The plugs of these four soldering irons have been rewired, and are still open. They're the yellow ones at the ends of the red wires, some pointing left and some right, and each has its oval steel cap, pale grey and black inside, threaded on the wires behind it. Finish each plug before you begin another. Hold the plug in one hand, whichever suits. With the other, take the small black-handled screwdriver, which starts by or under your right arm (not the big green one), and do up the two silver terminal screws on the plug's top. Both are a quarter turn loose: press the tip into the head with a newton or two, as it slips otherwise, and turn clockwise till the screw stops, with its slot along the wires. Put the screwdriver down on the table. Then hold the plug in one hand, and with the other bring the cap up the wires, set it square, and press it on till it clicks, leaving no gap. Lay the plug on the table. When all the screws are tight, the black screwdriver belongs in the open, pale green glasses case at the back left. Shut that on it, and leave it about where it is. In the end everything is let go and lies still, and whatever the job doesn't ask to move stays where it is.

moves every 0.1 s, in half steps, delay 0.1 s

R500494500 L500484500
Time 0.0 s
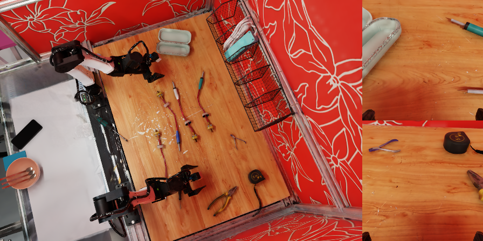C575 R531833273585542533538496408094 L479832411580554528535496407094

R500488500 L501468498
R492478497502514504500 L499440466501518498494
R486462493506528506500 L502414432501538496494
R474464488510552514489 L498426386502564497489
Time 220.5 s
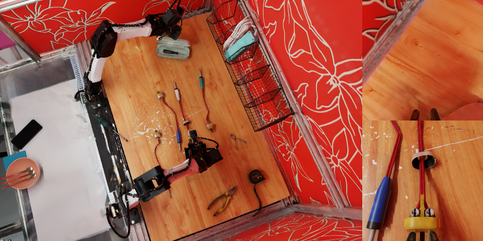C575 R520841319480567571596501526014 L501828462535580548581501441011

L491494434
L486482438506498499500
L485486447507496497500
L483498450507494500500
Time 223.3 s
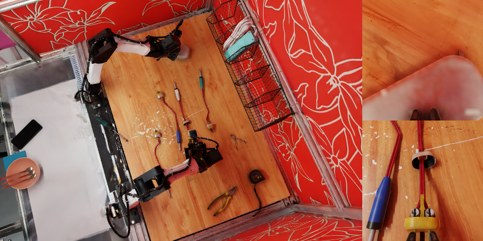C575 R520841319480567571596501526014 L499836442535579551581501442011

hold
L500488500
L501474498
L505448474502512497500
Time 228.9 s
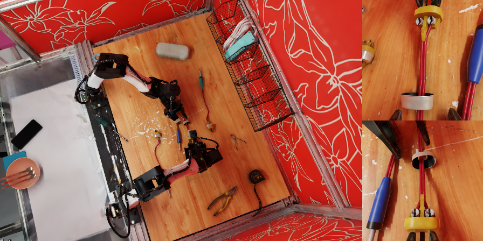C575 R520841319480567571596501526014 L508845342557556440418534454043

L528502487499500490500
L520504492498500492500
L513502494
L509502497
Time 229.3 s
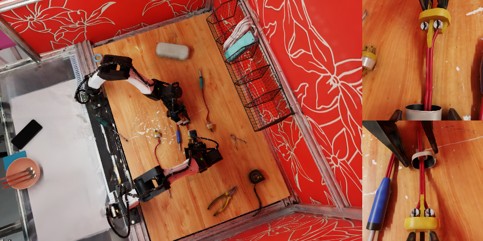C575 R520841319480567571596501526014 L511845341559553439419536454043

L507504497
L504504498
L504504498502500501495
L504504498502500501495
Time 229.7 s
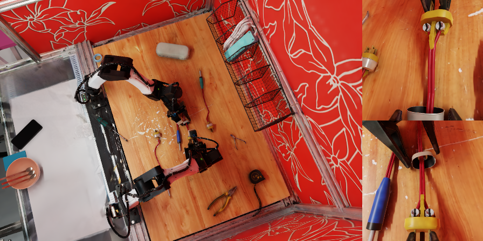C575 R520841319480567571596501526014 L512845341559552439420537453042

L503502499502500501493
L500498500
L499498502502500501493
L499498502502500501494
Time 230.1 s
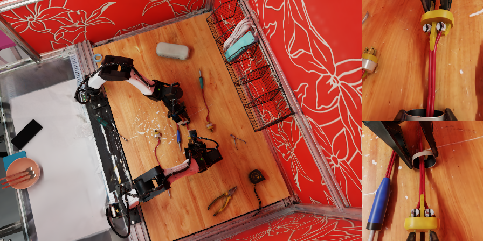C575 R520841319480567571596501526014 L512846340559553439419537454036

L499498502502500501490
L499498502500500500490
L499498502500500500491
hold
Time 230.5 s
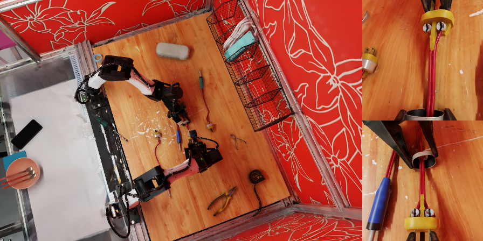C575 R520841319480567571596501526014 L512846340559553439419537454035

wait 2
L501496496502504501490
L501494491503508502490
L503492481502514504490
L503490471502520504490
L504486462502526504490
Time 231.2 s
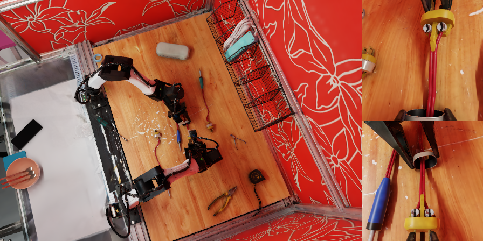C575 R520841319480567571596501526014 L513845340557555439418536456035

L501486458502530504490
L498486456501526503490
L495490456499520502490
L495490456497514501490
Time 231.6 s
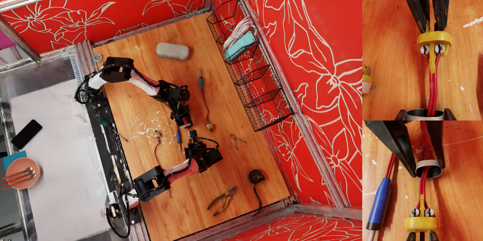C575 R520841319480567571596501526014 L514843334549559435413535466035

L500488457496510499490
L505486460497508498490
L510484463495506497490
L513486470495502497490
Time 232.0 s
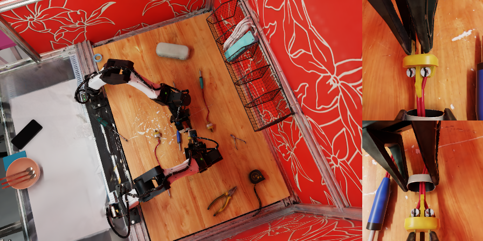C575 R520841319480567571596501526014 L514843329546559434411534469035

L511488476
L510490485
L509490489
L508490491
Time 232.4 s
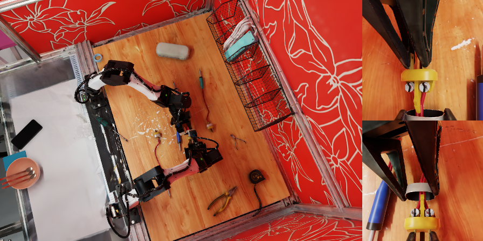C575 R520841319480567571596501526014 L514842327545559433411534469035

L508490491
L508492491
L507492493
L506492494
